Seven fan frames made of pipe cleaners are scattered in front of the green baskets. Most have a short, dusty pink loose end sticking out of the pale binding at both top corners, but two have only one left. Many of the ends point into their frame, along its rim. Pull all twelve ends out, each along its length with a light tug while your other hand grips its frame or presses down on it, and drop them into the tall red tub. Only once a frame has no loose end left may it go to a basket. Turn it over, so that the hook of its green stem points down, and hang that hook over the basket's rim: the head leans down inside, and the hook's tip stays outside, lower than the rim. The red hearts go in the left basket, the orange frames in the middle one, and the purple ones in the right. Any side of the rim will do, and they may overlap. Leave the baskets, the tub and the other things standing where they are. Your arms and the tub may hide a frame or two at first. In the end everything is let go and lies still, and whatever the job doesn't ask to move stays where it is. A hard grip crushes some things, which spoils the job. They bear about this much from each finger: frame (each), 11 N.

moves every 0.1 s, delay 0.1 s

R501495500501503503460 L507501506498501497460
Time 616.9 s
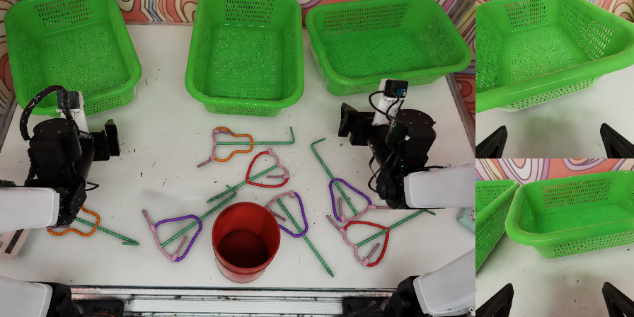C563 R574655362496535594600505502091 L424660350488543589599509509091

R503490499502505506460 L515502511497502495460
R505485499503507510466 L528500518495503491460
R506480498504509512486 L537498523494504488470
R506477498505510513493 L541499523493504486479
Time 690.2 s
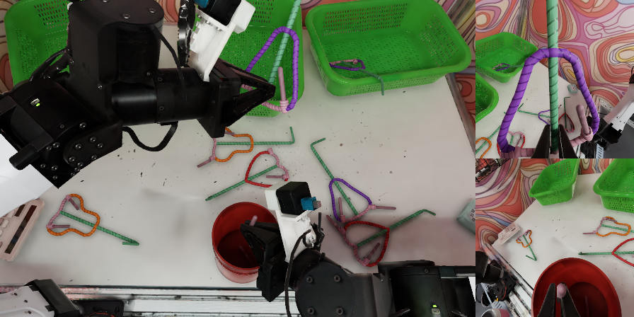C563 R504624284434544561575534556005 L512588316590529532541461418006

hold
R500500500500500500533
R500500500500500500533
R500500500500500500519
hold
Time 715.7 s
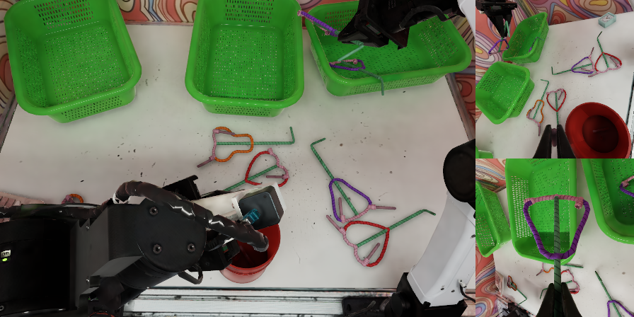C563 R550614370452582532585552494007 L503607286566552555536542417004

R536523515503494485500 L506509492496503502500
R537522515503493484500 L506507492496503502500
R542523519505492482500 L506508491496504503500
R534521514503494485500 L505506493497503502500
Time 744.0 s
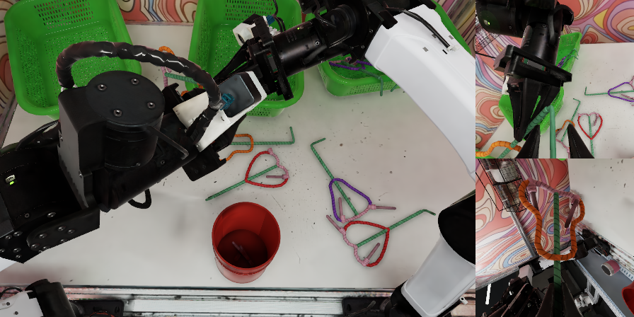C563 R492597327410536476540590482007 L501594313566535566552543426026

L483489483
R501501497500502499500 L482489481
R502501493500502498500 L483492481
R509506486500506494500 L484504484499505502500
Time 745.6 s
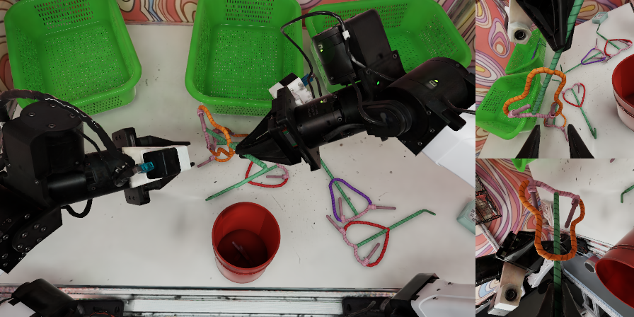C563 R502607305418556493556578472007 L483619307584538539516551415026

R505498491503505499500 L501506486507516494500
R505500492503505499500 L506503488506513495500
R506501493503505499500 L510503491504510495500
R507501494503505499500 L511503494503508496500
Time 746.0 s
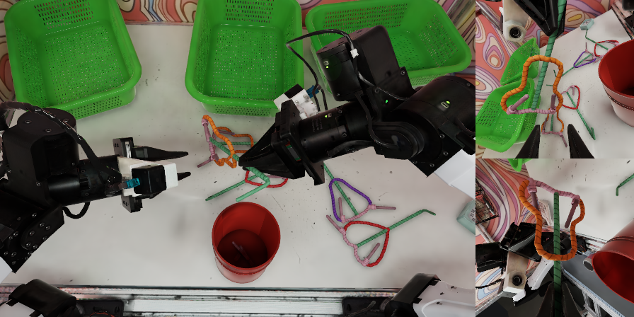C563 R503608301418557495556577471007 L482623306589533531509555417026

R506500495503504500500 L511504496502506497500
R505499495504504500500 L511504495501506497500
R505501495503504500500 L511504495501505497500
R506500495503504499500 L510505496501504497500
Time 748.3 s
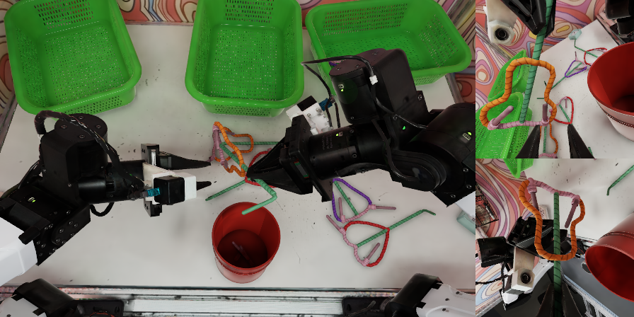C563 R506609298419558501555578470007 L491628304593531520500555417026

L509493511507498500500
L509493512507497500500
L509493511506498500500
L509492511505497499500
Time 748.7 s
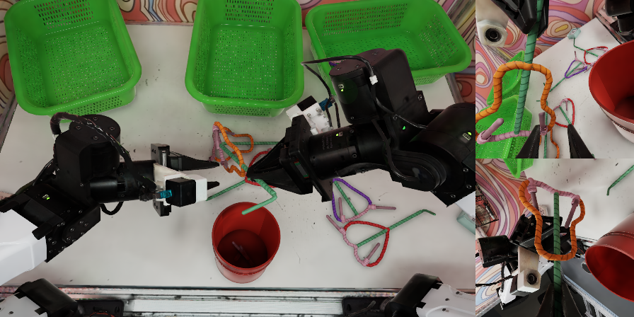C563 R506609298419558501555578470007 L494629305593531520498557418026

L508491511505497499500
L507490510505497499500
L507491510504497499500
L508491510504497499500
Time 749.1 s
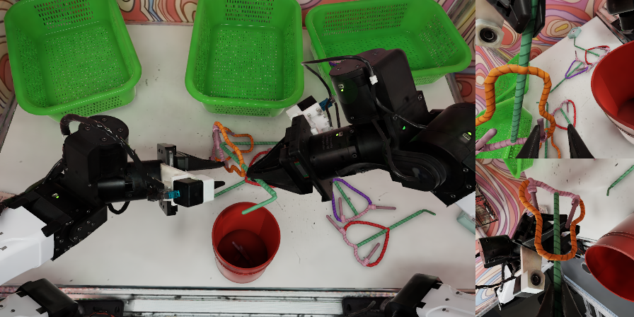C563 R506609298419558502555578470007 L496630306593531520498558419026

L507491509503498499500
L505491509503498499500
L503490508503498499500
L503490508503498499500
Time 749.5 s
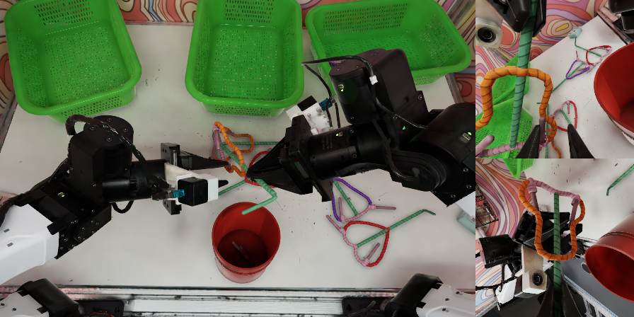C563 R506609298419558502555578469007 L497631306593531520498559419026

L502490507503498499500
L502490507503498499500
L502490506503498499500
L501493505502498500500
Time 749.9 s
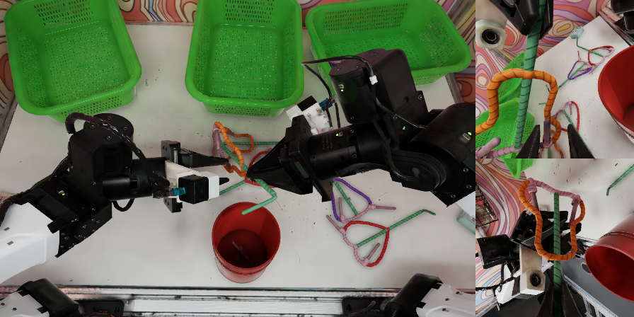C563 R506609298419558501555578469007 L497629307593530521499560420026

L501497503
hold
L500502500
hold
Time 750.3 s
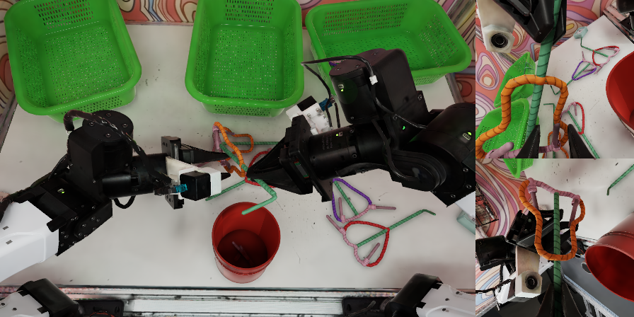C563 R506609298419558501555578469007 L498628308593529523501561421026

hold
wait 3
L500501499500500500480
L500501499500500500480
L499501499500500500491
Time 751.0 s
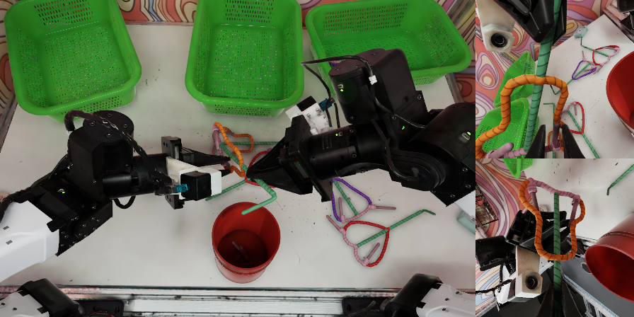C563 R506609298419558501555578470007 L498628308593529523501561421010

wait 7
L500497496
L501493493
L501487489
L502482487
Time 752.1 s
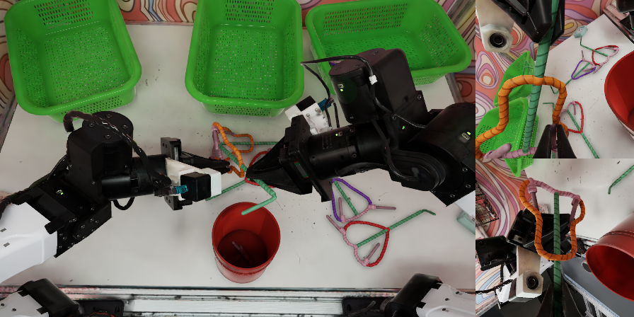C563 R505609298418558500555578470007 L497628308592530524501561420005

R501502502 L504477484
R501502503 L506471482501503498500
R502503505502502498500 L508465480502504497500
R502503506502503498500 L510458478503505495500
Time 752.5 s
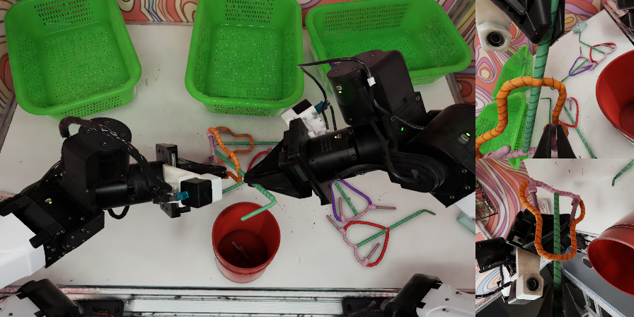C563 R505608296417556497555578470007 L496627305590535527502558419005

R502504508502503498500 L510460481504506494500
R502505510502504497500 L511462484505508492500
R502507512502504497500 L512464486506509491500
R502507512503505496500 L512464487506509491500
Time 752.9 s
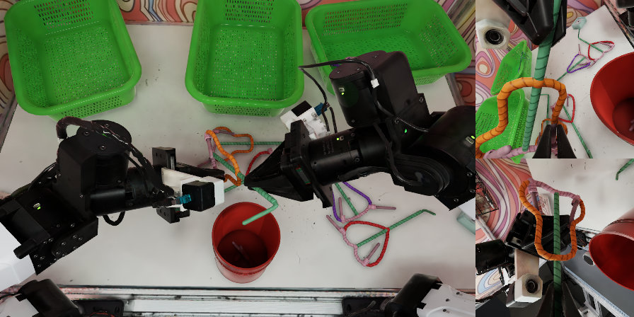C563 R505607294417555495554579471007 L495626303588539529502557418005

R502507512503505496500 L512464487506509491500
R502507512503505497500 L512464487506509491500
R502507512503505497500 L512465488507509490500
R502507512502504497500 L511468490507508491500
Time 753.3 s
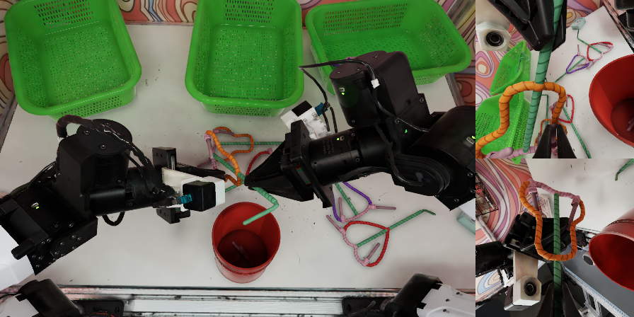C563 R505608295417556497554579471007 L496623301589538527501557418005

R500505508501502498500 L506479495505505494500
R498498499 L499507504
R498494494500497503500 L496524507494496505500
R498493494500497503500 L496524507494496506500
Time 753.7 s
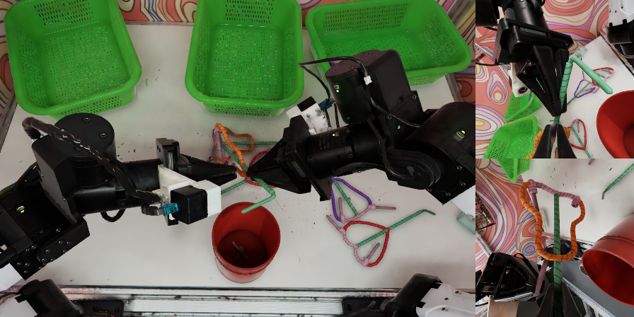C563 R506611299420561503557576469007 L500611297595524521500565424005

R498494494500497503500 L496522506495496505500
R498494494500497503500 L496517505496496505500
R499495495500498503500 L496512504498497504500
R500496496 L497507503499498502500
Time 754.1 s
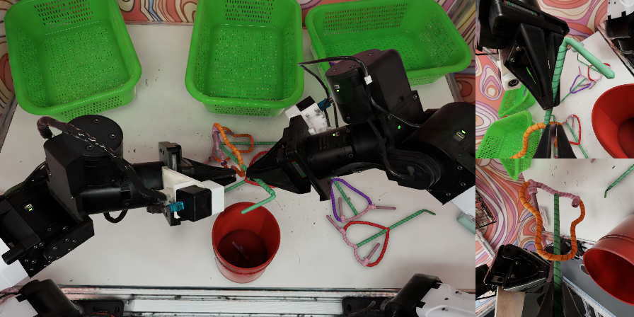C563 R506610299420559502556577469007 L500615298594528521499562421005

R500498498 L498504503
L499502501
hold
R500502500
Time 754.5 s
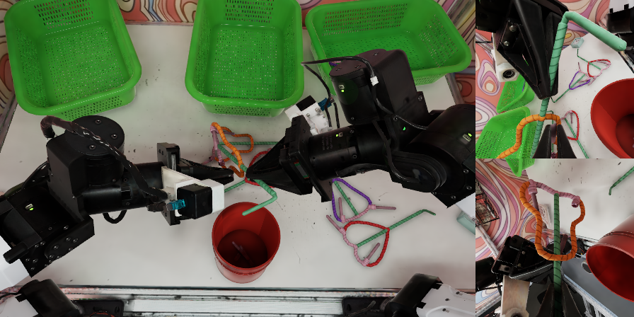C563 R506609298418558501555578471007 L499617299593530522500561421005

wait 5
R501500501501500500500 L495495496
R501498502503499500500 L490492493
R506490503509497503500 L489491486495499496500
R510481503516495506500 L492491480490499493500
R511475504522494507500 L507503474483502491500
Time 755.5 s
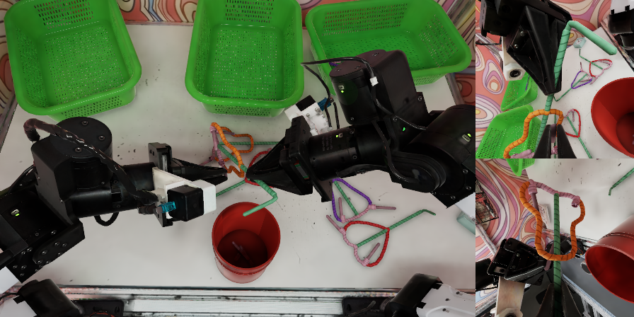C563 R506609298418557502555579473007 L496614298593528525503561421005

R509474503525493507500 L517513473479504490500
R504481502520494505500 L519514478482504492500
R501488503518494503500 L516505483486502491500
R500493504516495502500 L514495486490501489500
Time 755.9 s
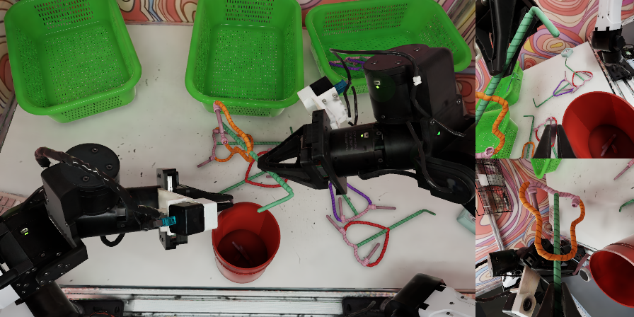C563 R509602299414551509550586492007 L499620289595527516502546411005

R500494504515495502500 L514492485492502488500
R500493504514496503500 L512493487493502490500
R500492504513497503500 L510491490494501491500
R500493503510498502500 L507491494496500493500
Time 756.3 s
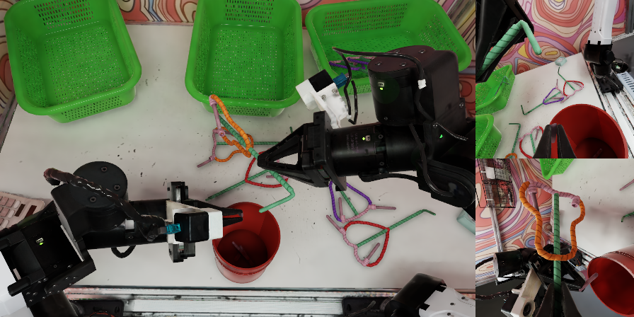C563 R509602299413549510549587504007 L503620284597521511502538407005

R501493503511497502500 L506493495497500493500
R501493504512496503500 L505496495497500493500
R502494504513496503500 L506498493497501492500
R502493503514495504500 L506498492498501492500
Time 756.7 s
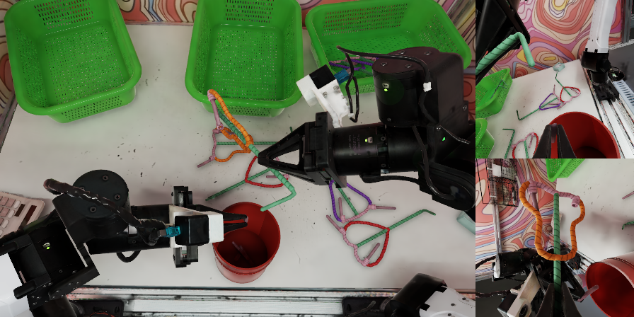C563 R509601300413547512548587512007 L504620282598516509503534406005

R501492501513495504500 L505495493499501492500
R500492500510496503500 L504492496500500493500
R499493500507497503500 L503490498500500494500
R499494500505497502500 L502491499500500496500
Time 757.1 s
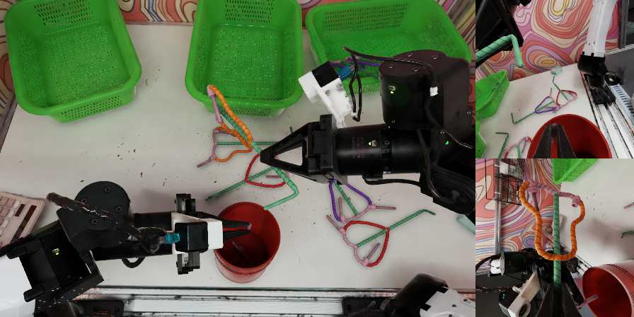C563 R510601301411544514546586521007 L505621280599512508503532405005

R499495500504498502500 L502494499500500497500
R500495500503498502500 L502495499
R500495500503499501500 L502496499
R500497500 L501497499
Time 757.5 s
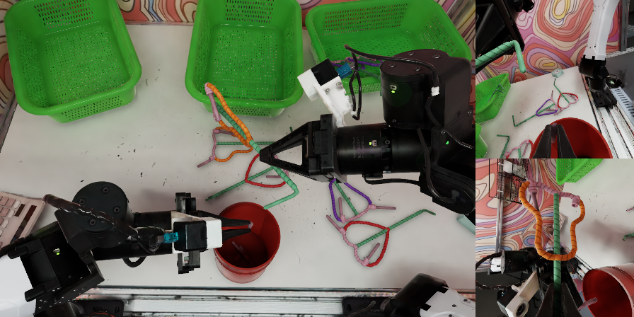C563 R509600301411543513545586524007 L506620280599510508504532405005

R500498499 L501498499
R500498500
hold
hold
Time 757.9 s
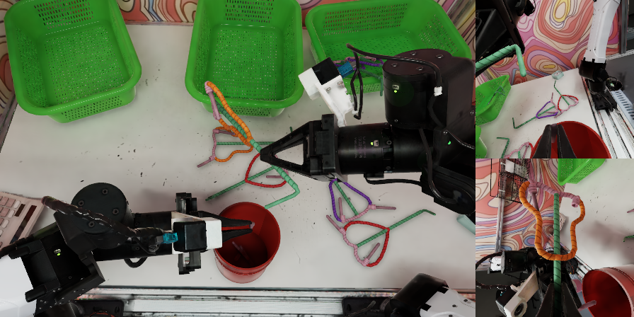C563 R509600301410542513544586525007 L506619280599509508505532405005

hold
L500501500500500500530
L500501500500500500530
L500500500500500500518
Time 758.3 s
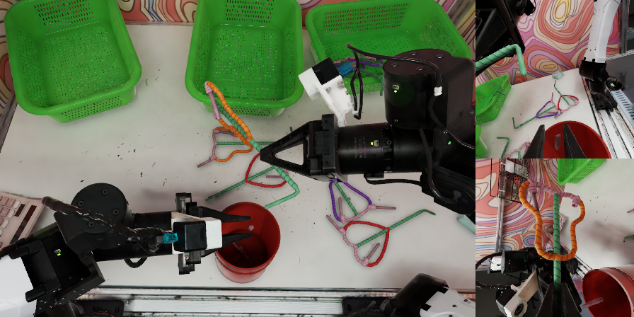C563 R509600301410542513544586525007 L506619280599509508505532405025

hold
hold
hold
hold
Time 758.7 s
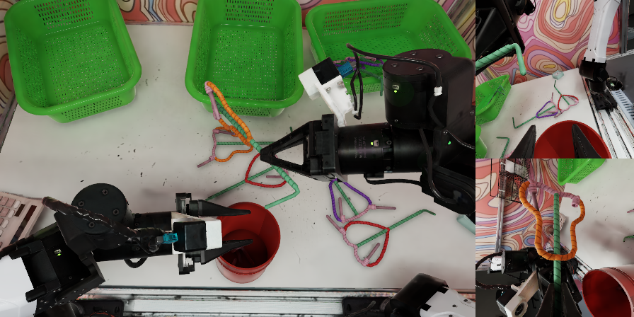C563 R509600301410542513544586525007 L506620280599509508505532405034

hold
R501496501504499501500 L499494501498499499500
R503493501508498502500 L498488503496498498500
R504490499513497503500 L496480507491495494500
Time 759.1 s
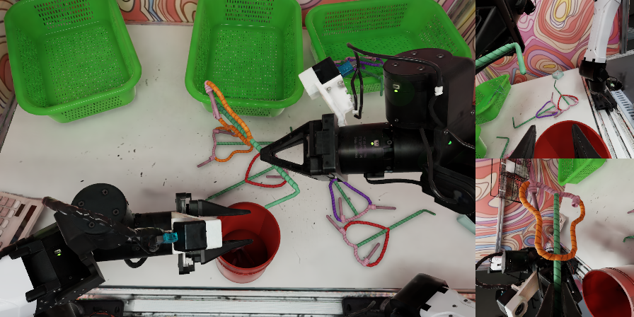C563 R510599301410542514544586526007 L506619280599509508505531405034

R505486498516496504500 L493472511487492490500
R505487497516496504500 L492467514484491486500
R504492498515496503500 L490464517483490484500
R503497499513496501500 L489463519483489482500
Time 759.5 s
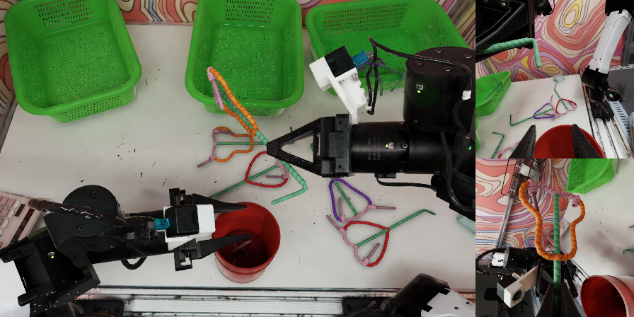C563 R511594301409537518541582540007 L505615281599504513512518402034

R502501499511496501500 L488463519483489481500
R502504499510497500500 L487464519484490480500
R503505499509497500500 L486466519483490479500
R503504500509497500500 L484467519483491479500
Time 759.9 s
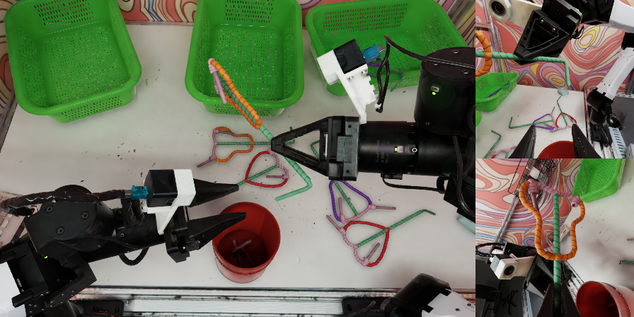C563 R512592301408533520539577551007 L503607286597492523523498403034

R503504501509498500500 L483469518483492479500
R502505500508497500500 L481470519484492479500
R501505500508497500500 L481471518484492478500
R501504500508497501500 L480472518485493478500
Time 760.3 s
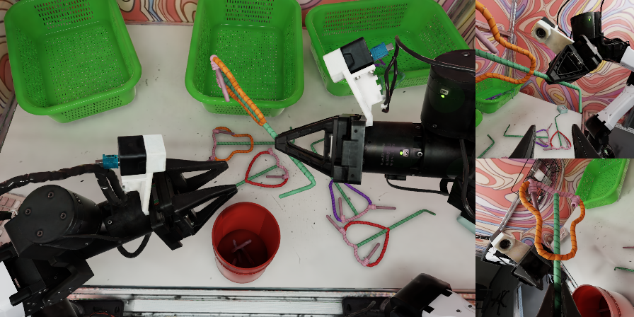C563 R513591301407531522538572558007 L500599291592479533528476407034

R501503500508498501500 L479472518485493477500
R502502500508498501500 L479471519486494478500
R502501500508498500500 L482473518488495479500
R501503500507498500500 L485476516490496483500
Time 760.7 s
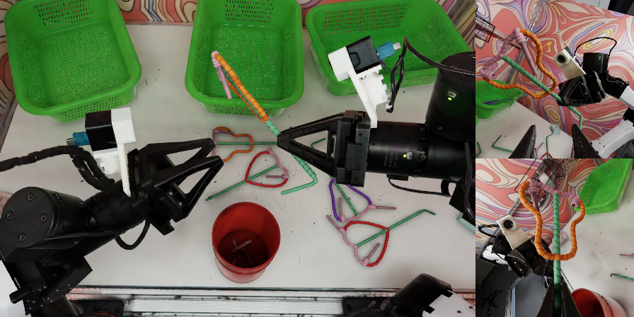C563 R514590301407528523537567565007 L495591296584468543527457414034

R500504499505498500500 L492478514494497487500
R501504499505498500500 L497478512496497490500
R501505499504498500500 L500477511499498492500
R501506499504498500500 L500476509501498493500
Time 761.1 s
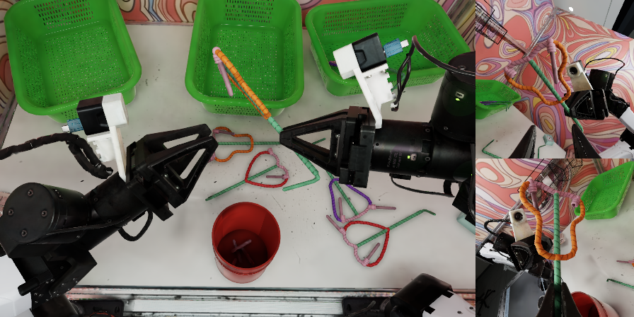C563 R514588301407526524536562569007 L494588300580464548524446420034

R500506499503498500500 L499477507501498493500
R500506499502498500500 L500479507501498494500
R500506499502498500500 L500479507501498494500
R501506499502499500500 L500480507502498495500
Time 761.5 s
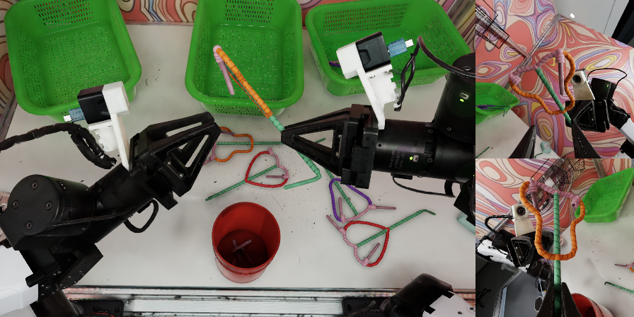C563 R515588301406525525535560572007 L495586303577462550523443421034

R500507499 L499482504502499496500
R500508499 L498484502502499497500
R500508500 L498486500503499497500
R500509500 L498487500503499498500
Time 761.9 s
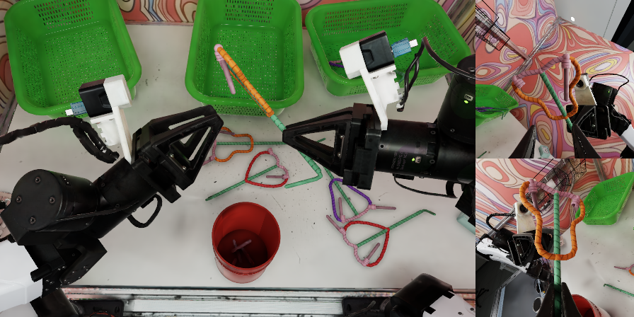C563 R515587301406524525535558574007 L496584304576461551522442422034

R500507500 L498487500503499498500
R500504499 L499488500
L499490500
L499494500
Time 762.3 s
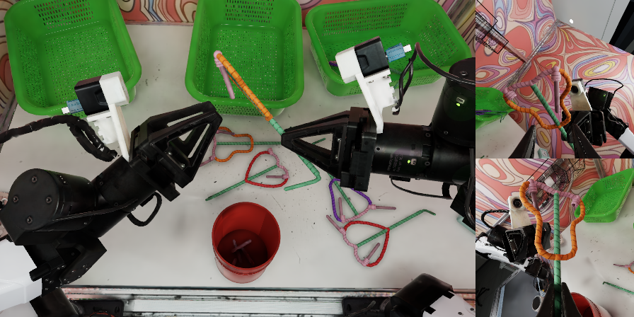C563 R515589301406525525535559573007 L495582304575459551522443421034

L499498501
hold
hold
hold
hold
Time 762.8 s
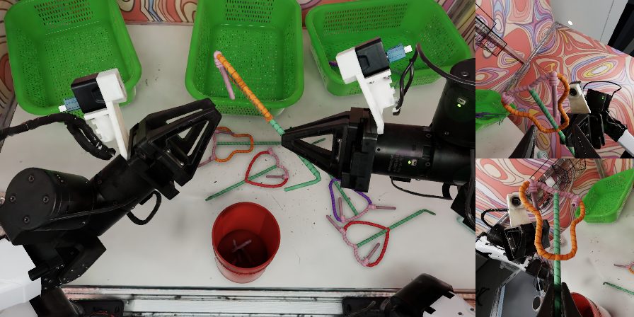C563 R515589301406525524534558574007 L495581304575458551522443420034

hold
L505498502500499502500
L509496504500498503500
L511495507499498504500
L511499508498497504500
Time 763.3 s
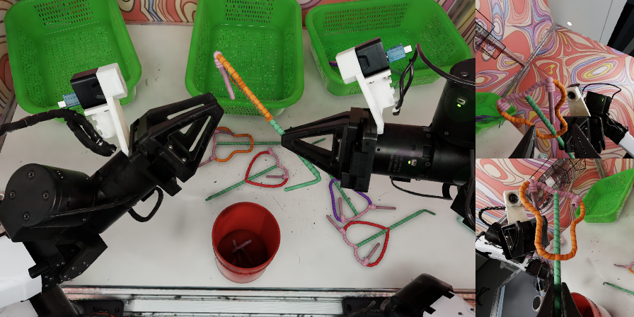C563 R515589301406525524534558574007 L496578304575457551523445420034

L508504507498498504500
L508506506497498503500
L507506506497499503500
L506504505498499502500
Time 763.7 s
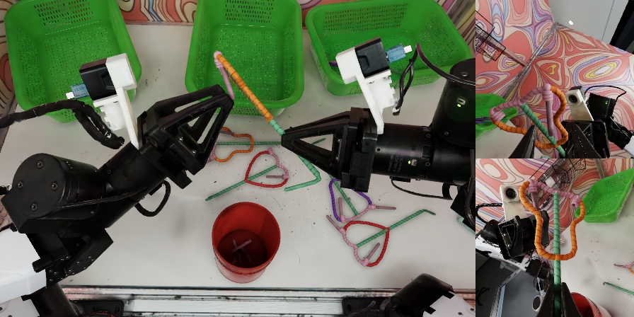C563 R515589301406525524534558574007 L499577306575458552525445420034

L506503506
L506503506
L506502505
L505501504
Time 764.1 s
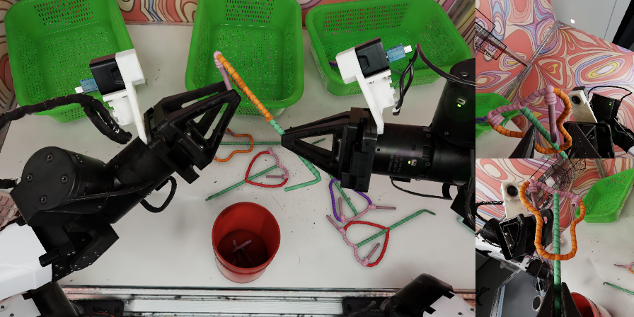C563 R515589301406525524534558574007 L501577308575460552526445421034

L504501502
L503502501
L502502500
hold
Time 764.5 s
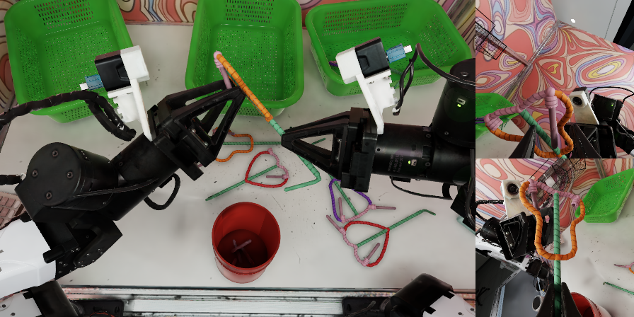C563 R515589301406525524534558574007 L502577308575460553526445421034

hold
hold
hold
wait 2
L500501501499500500472
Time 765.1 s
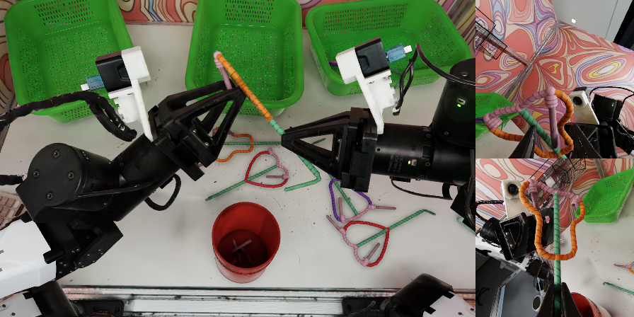C563 R515589301406525524534558574007 L502577308575460553526445421034

L500501501499500500472
L500501500499500501487
hold
hold
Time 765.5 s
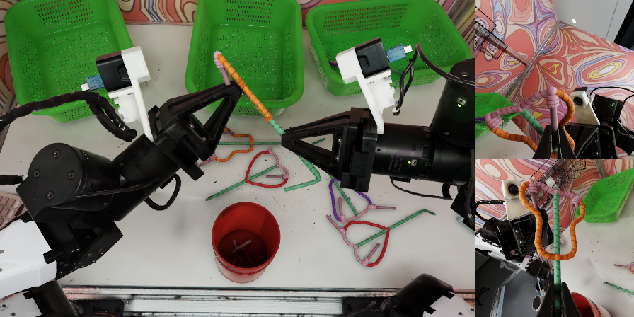C563 R515589301406525524534558574007 L502577308575460553527445421004

hold
hold
hold
hold
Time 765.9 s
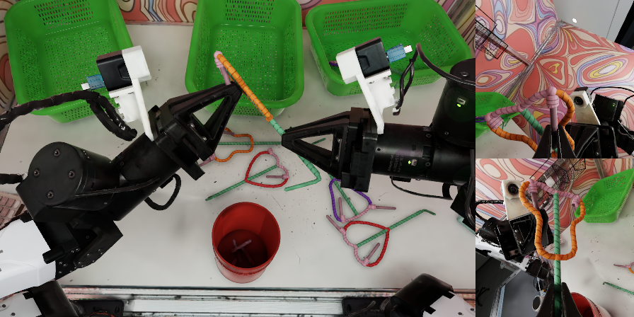C563 R515589301406525524534558573007 L502577309575461553527444421004

hold
L502504497
L503507495
L506513492
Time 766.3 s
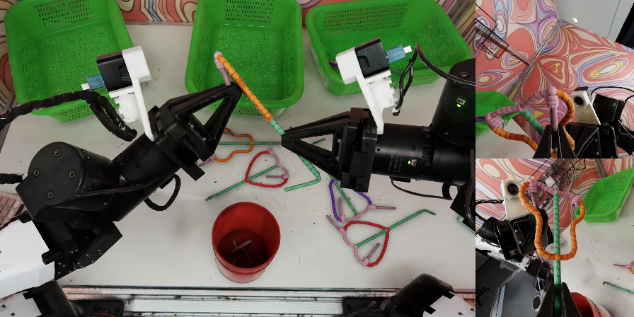C563 R515590301406525524534559573007 L502577309575461554527444422004

L508519489
L510525487
R499499503 L512528487501502502500
R499497504 L514529487501504503500
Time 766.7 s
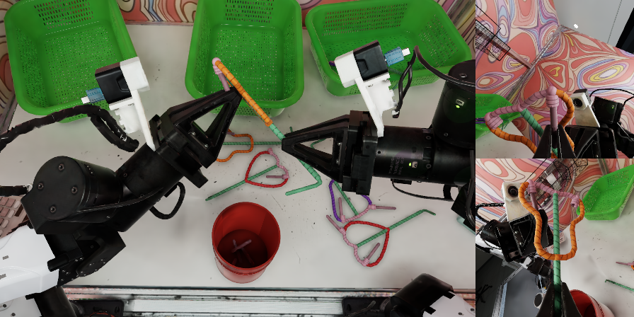C563 R515590300406526522533560573007 L502578307571458557528443423004

R499496505 L514527488500505505500
R500495506502502501500 L515528487500506507500
R500495506503502501500 L517531487499506508500
R500495506503502501500 L518533486499507508500
